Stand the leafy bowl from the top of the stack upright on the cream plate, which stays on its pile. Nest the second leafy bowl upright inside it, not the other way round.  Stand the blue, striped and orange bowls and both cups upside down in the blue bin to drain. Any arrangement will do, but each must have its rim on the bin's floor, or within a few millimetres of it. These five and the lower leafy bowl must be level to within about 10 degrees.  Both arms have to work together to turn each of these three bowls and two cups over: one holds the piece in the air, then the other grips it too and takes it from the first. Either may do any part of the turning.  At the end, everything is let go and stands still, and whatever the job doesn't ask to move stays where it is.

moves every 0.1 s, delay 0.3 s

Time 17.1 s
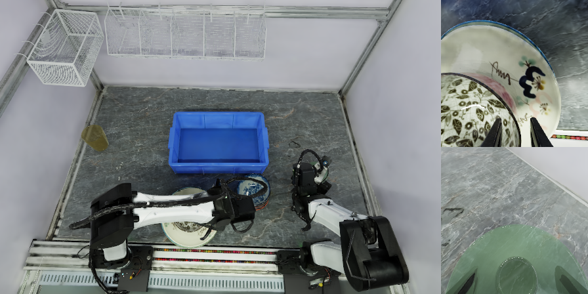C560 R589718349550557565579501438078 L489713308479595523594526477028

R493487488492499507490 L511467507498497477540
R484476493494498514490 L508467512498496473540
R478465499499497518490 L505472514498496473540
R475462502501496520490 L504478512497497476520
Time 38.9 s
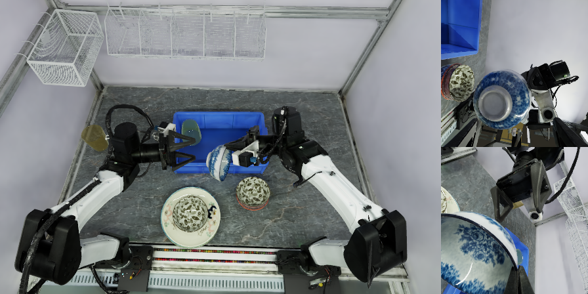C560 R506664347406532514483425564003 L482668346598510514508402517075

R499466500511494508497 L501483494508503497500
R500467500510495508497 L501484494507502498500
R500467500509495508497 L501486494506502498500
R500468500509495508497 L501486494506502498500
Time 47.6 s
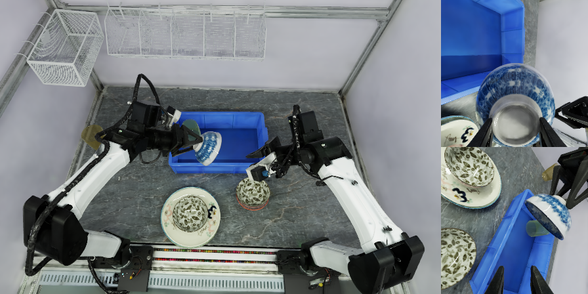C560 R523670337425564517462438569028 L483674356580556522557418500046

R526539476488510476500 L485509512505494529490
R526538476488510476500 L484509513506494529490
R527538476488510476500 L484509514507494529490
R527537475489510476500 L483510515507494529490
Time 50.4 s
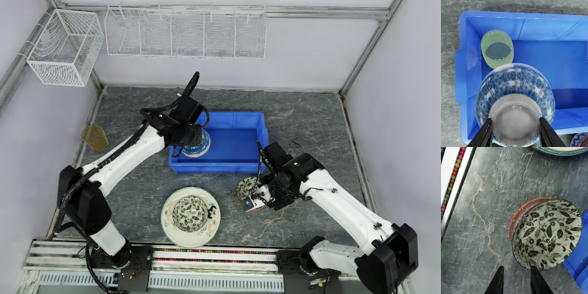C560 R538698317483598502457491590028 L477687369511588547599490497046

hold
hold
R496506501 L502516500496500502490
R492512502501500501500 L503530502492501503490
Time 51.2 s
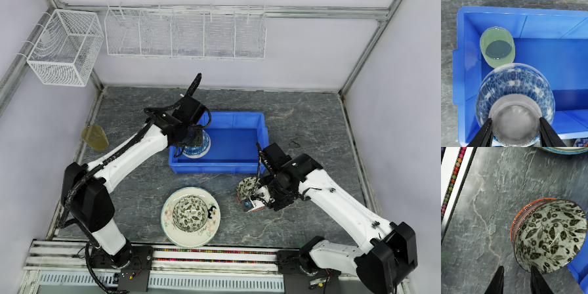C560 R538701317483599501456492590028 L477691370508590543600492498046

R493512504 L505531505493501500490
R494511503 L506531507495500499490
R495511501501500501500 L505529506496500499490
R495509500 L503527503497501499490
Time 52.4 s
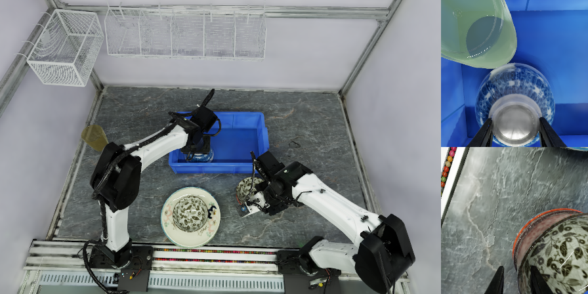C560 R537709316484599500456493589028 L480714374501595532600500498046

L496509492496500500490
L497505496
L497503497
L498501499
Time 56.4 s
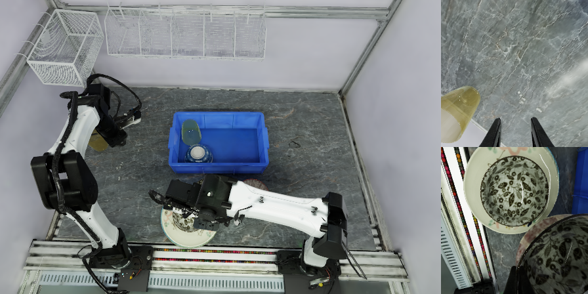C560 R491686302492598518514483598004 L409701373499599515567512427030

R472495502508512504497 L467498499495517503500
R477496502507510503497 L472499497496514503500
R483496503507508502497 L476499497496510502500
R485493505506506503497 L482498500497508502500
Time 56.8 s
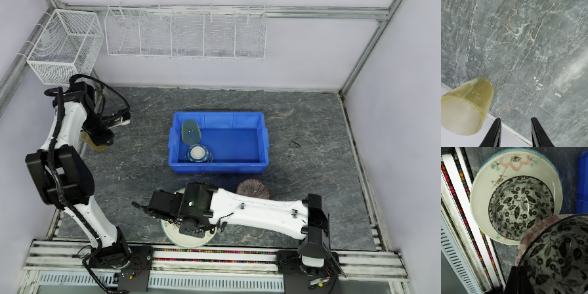C560 R484688300494598520521482596004 L399701374498599513559511420030

R486492506506504503497 L482497502497506502500
R487492506506503502497 L484498501498505502500
R489492506506503502497 L486499500498503501500
R490491506506502502497 L489499499498503501500
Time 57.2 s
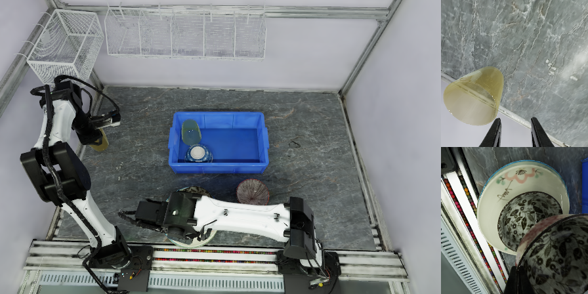C560 R477691297495597522528480594004 L390701374497599512552511415030

R492491507506502502497 L491499501498502501500
R492490507506502502497 L492499501498502501500
R491490508506502502497 L491499501498502501500
R492491507506501502497 L491499500498502501500
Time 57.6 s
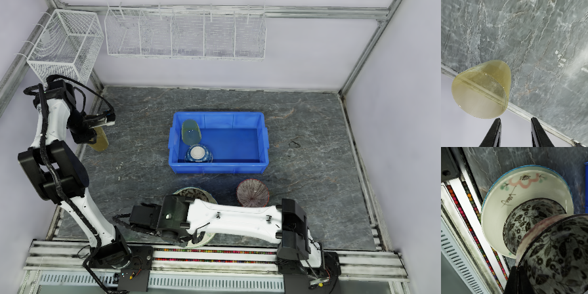C560 R474693296496597522529480593004 L384700375496599512549513414030

R494490508506501502497 L494499499
R496489509506501502497 L498499499
R496488510506501502497
R497488510506501502497
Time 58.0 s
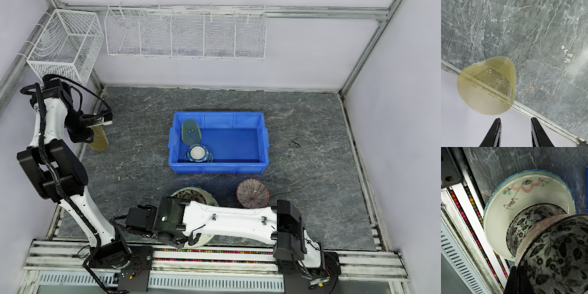C560 R472694296495597523530479593004 L382700376495599513548514414030

R496488510505501502497
R498490508505501502497
R499493506503501501497
R501498504
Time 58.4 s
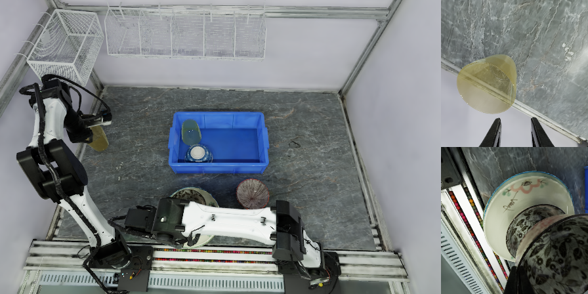C560 R472693296495597525531478593004 L381700376495599513548514413030

R501498502
hold
hold
hold
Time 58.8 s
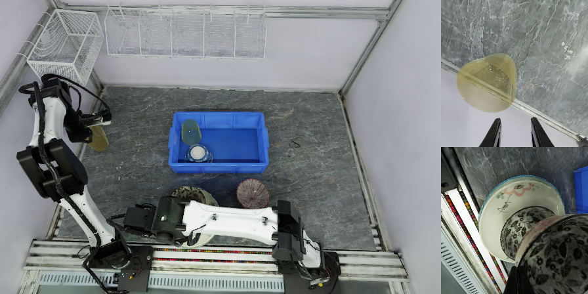C560 R471691297494596528531475592004 L381700376495599512548513413030

hold
R496514497499500503497 L500509507
R492529495499500505497 L501519514502499501500
R496538495499500504497 L502526514
R499533495498499503497 L504529512
R497520495498499505497 L505528507501500500500
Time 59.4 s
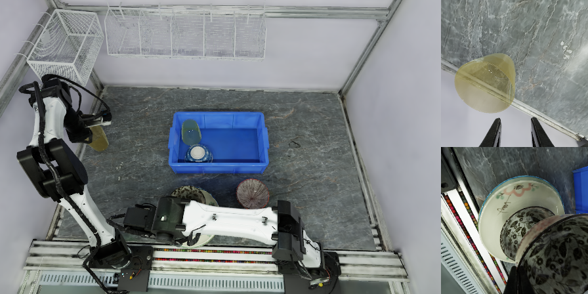C560 R471693297495596528531475592004 L380701376495599510548512413030

R496513495498499506497 L503526504500499500500
R498509495498499505497 L502522502
R501507495498499503497 L503519500499499499500
R501501495498499503497 L503514499
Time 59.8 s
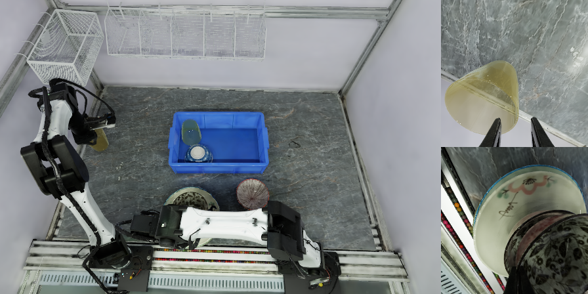C560 R472706297498596528531474591004 L381708378494599511547512412030

R501499495498499503497 L503510500
R501499495498499503497 L503508499
R501499495498499503497 L504507499
R501499495498499503497 L504507499500499499470
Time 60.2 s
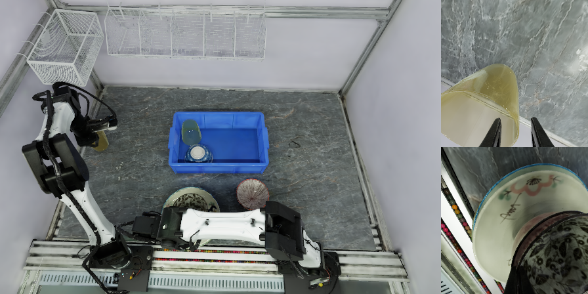C560 R472708297497596528531474591004 L381712379495599510547511412030

R500499495498499502497 L504507498499499499470
R500499496 L504505498499499499489
R500499496 L504504499
R500499497 L503504499
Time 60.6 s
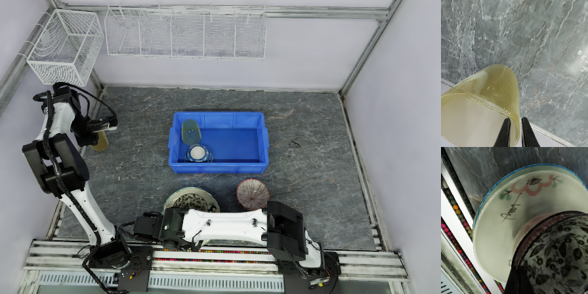C560 R473708297496596528531475591004 L381712379494599510547512412007

R500499498 L503503499
R500499499500500500526 L503503499
R500499499500500500526 L503503499
R500500499500500500518 L503503499
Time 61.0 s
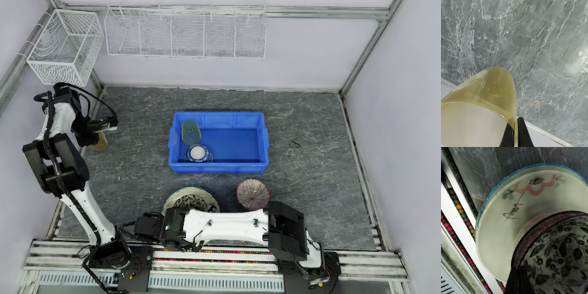C560 R473708296495596527531476592004 L381713379494599510548512413003

L503503499
L503503499
L503503499
L505498496
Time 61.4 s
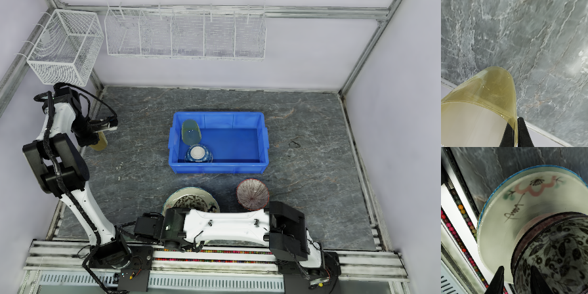C560 R472708296494596527531476592028 L381713379494599510548512413004

L507493493497500497497
R503490496499501500500 L514483490497501494497
R504479492497501501500 L522472489498501490497
R502472494494503506500 L531462486499501486497
R497467497492504513500 L535453488502501485497
R495470501492505515500 L531450492505501487497
R501477507491507515540 L533445493508501487497
R507487513489509514540 L536444493509501486497
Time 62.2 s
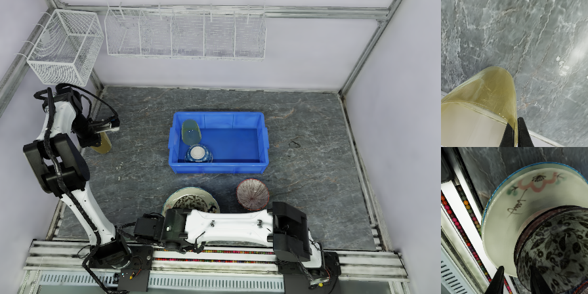C560 R473706295494597525532478592028 L385711376501600505548504412004

R509494515489509512540 L534448494509501487497
R507491515488509515521 L538450493509502485497
R504488514488509518511 L540451492509502484497
R502489512489508517500 L538455492509502485497
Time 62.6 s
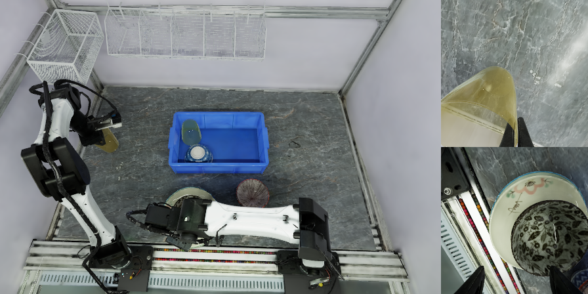C560 R474696295480596519538490592067 L394703373514599505548498412004

R501486514489508518500 L541456491509502484497
R501486514488508519500 L545459489509502482497
R501489513489508517500 L541466488507501483497
R502487514489508518500 L544469486506502481497
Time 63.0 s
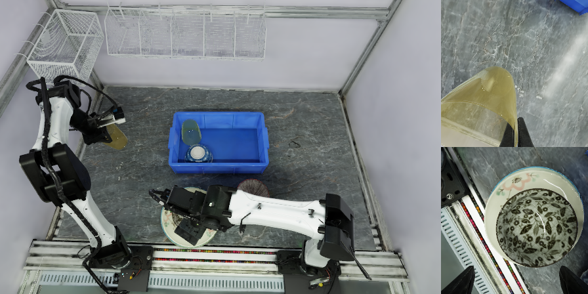C560 R481693300468594511548506587087 L405694370528596510546496411004

R500484514488508520500 L546469486507502480497
R499487512489507517500 L540471488507502483497
R500484514489507518500 L542470488508501482497
R500483514489507520500 L544469490509501480497
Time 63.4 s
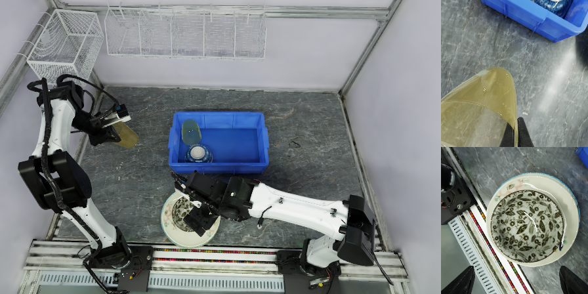C560 R485690304456589506554521581087 L416688367541590512544492411004

R501486513490506517500 L538472491509501482497
R501483514490507519500 L541471493510501481497
R500481515489507521500 L543471493510501480497
R500485514490506518500 L538472494510501482497
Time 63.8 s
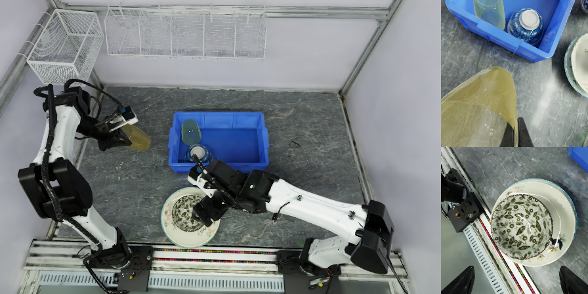C560 R489687308444583503558537573087 L427685362554583512541486410004

R501481515490506519500 L540470494510501481497
R501479515490506521500 L542469495511501479497
R501482514492505518500 L537471496510501481497
R503480515491505520500 L540469495510501480497
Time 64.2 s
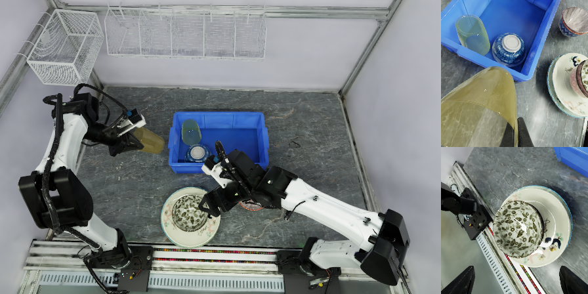C560 R493685312434575502559550564087 L437684358565575512538482410004

R502477516491505521500 L541467497511501478497
R502481515492505519500 L536469497511501481497
R503479516492505519500 L538465497511502479497
R504477516492505521500 L539462497512502478497
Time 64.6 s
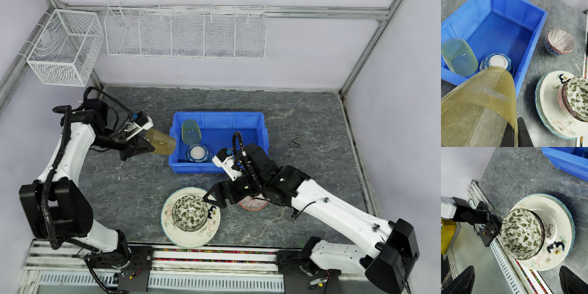C560 R496681316424565502555563554087 L447681355575565513536478409003

R504479516493505519500 L535464497511502480497
R506477517493505520500 L537462494512503480497
R506474518493505521500 L538459494512503479497
R506477516494505518500 L532462495512503481497
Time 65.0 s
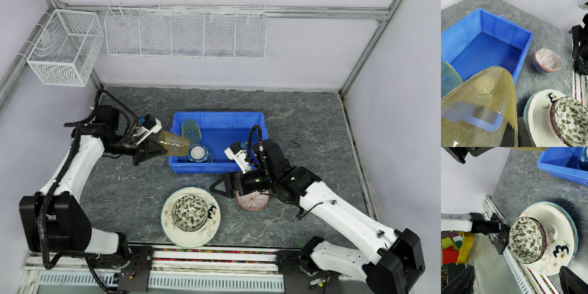C560 R501678321414551505549577541087 L460679351584552514531474409003

R508475517493506520500 L533458494512503481497
R510473518493506522500 L533455494514503480497
R515471523491509525500 L537454490514504479497
R516469524491509526500 L537450489515504478497
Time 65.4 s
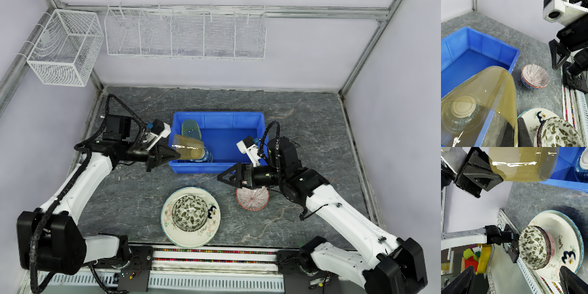C560 R505674326408538509539587529087 L470676346591539514527471408003

R515467522493508525500 L534447492516503478497
R513466519495507523500 L530447494517501479497
R512468516497505520500 L524448496517500481497
R510475512499504516500 L517455497516499485497
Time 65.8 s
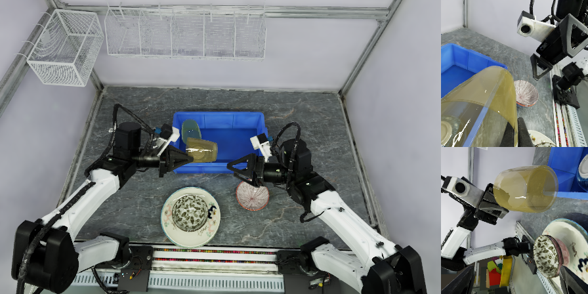C560 R510671332404521518524596513087 L482673341596525512520468408003

R509482510500503512500 L512462498514499488497
R507489508501502509500 L509469498513499491497
R507493507501502506500 L507474498511499492497
R506496508501502505500 L506477498511499493497
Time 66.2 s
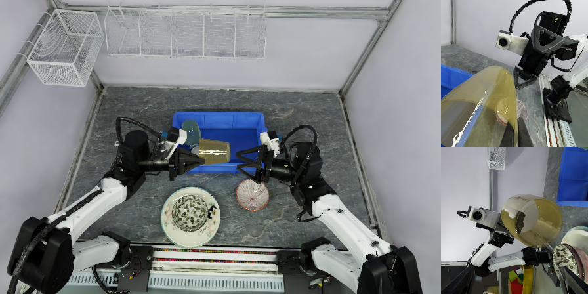C560 R514665336403507525508600504087 L490668337599512509513467406003

R506498508501502504500 L505479498510500494497
R506499508501502504500 L505480498510500494497
R506500508500502503500 L506480499510500494497
R505499507501502503500 L504481500510499495497
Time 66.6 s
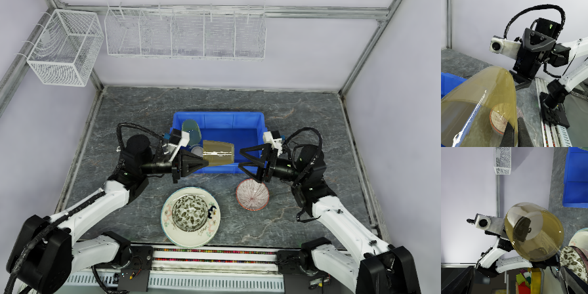C560 R516664337404502528502600501087 L493667335599508508510467406003

R503498506502501502500 L502480502510499495497
R502498505503501501500 L500478504511498495497
R502498505503501501500 L499479504511498496497
R502499505504501501500 L499480504511498496497
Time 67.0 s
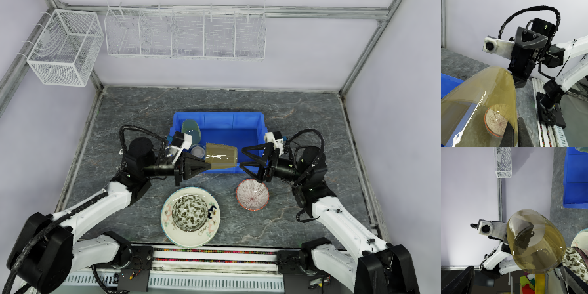C560 R517665338404500529500600498087 L494668333600507506508466406003

R502499505504501501500 L499480504510498496497
R502499504503501501500 L499480503510499496497
R502499503 L499483502509499497497
R501498501 L499486502507499498497
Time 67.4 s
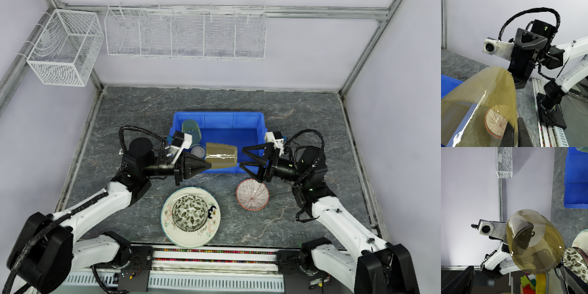C560 R517664338404500530499600498087 L494667334600506506508467406003

L499488501505499498497
L499490501504499499497
L500493502
L500496502
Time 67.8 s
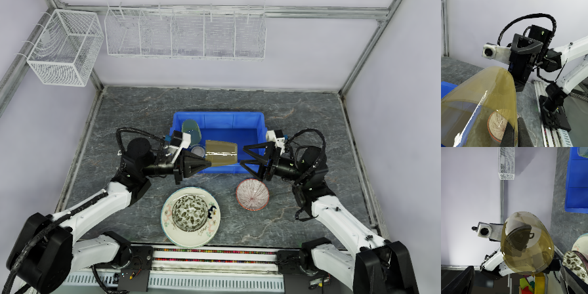C560 R518664339405498530498600501087 L494665334600503507508472404003

hold
L500503500
L500503500
L500503500
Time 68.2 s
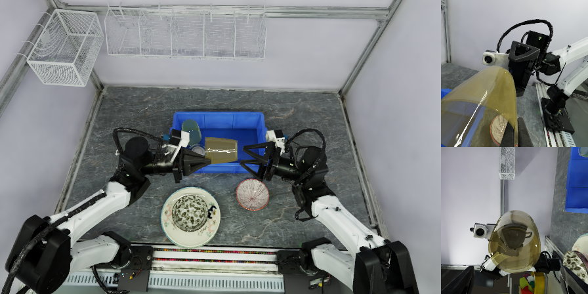C560 R518664339405498530498600501087 L494662334600502508508476403003

L500503500
L500503500
L500503500
L500502500
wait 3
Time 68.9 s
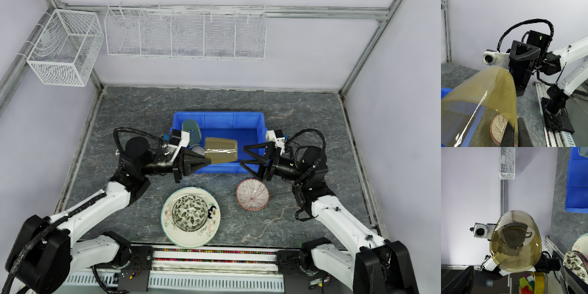C560 R518664339405498530498600501087 L494662334600502508508475403003

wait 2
R493500506500499498500
R487500511
R486498512
R484489510504499499500
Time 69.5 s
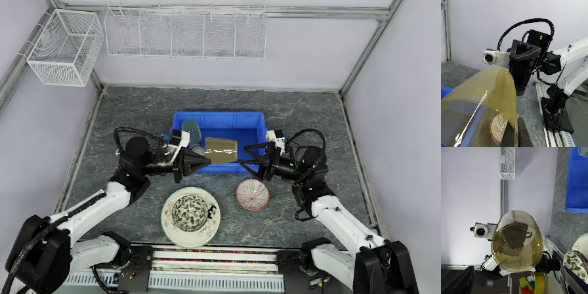C560 R518664339405498530498600501087 L494662334600502508508475404003

R485484508507500500500
R485483507507500501500
R487485507506500501500
R488486506506500501500
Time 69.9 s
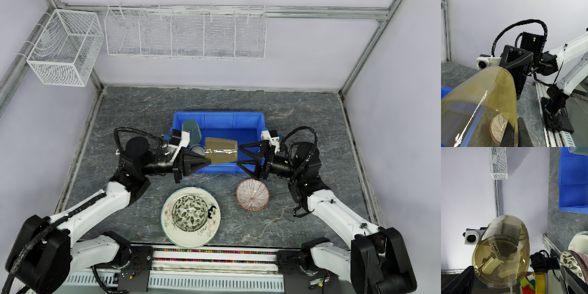C560 R515668342404502528501600496087 L494662334600502508508475404003

R488485505506500501500
R487485503506499501500
R488485503506499501500
R490486503506500501500
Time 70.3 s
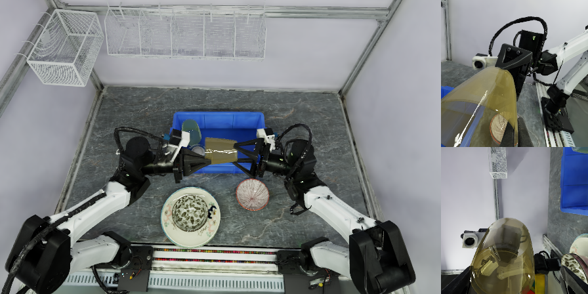C560 R512668343404503528501600495087 L494663334600503508509474404003

R493486503506500502500
R495486503506500502500
R495486503506500502500
R495486503506500501500
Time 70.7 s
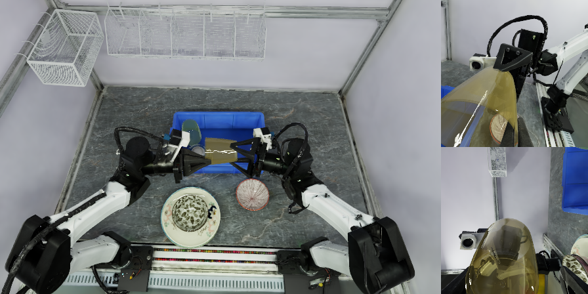C560 R510668343404503527502600495087 L494663334600503508509474404003

R495486502506500501500
R496487502505500501500
R498491502504501501500
R500495501502501501460
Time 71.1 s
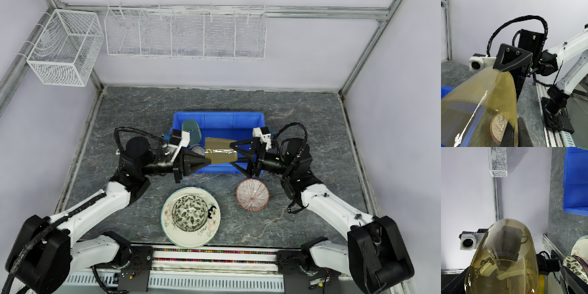C560 R509667343404503527502600496087 L494663334600503509509474404003

R500497501502500500460
R500497500501500500460
R500499500500500500460
R500499500500500500460
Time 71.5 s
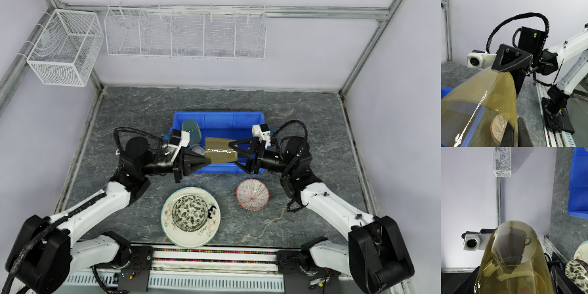C560 R508665344404501527501600500069 L494662334600502509509475404003

R500499500500500500460
hold
hold
hold
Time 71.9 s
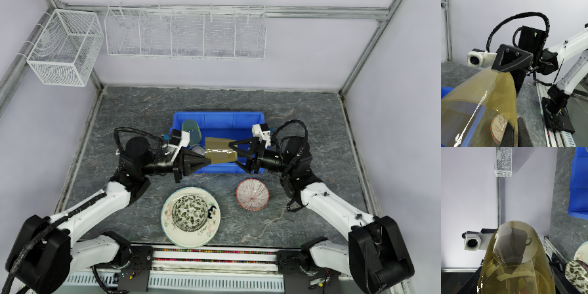C560 R508664344404501527501600501065 L494662334600502509509475404003

hold
L500501500499501500526
L500500500499501500526
L500501499499501500519
L501503499
L501503499
L500503500
L488503497497502501500
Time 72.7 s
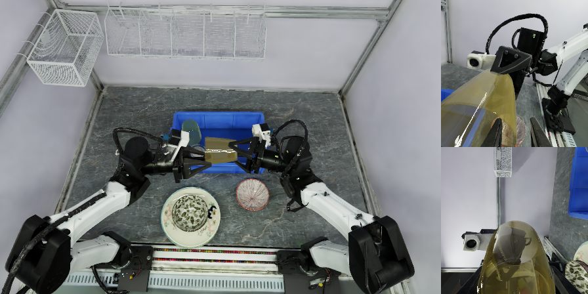C560 R508664344404501527501600501065 L494662334600502508509476403028

L477504493496503501500
R508510501497501495490 L469502495492502499500
R515520502495502490490 L467501494489500498500
R519524509494505484490 L475506497482500497500
R521524515494508480490 L482508501479499496500
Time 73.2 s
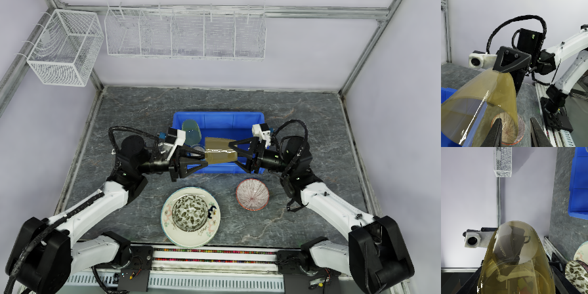C560 R508665344404501527501600500065 L490661335600501508508475403028

R518520521495509477490 L488509503477499495500
R518520523495510474490 L490510506475498495500
R518522525495510473490 L490511508474497495500
R519528527493511472490 L490511509474497495500
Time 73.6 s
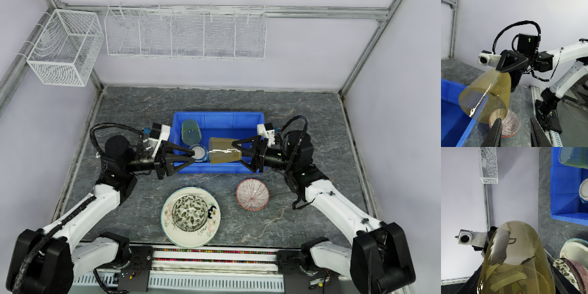C560 R512668347406513531512599496065 L483659336600499510509465407028

R520534527491512471490 L490511509474496495500
R521533527491512471490 L490512510474496495500
R520530526492512472490 L490512510474496495500
R520527525492511472490 L490513510474496495500
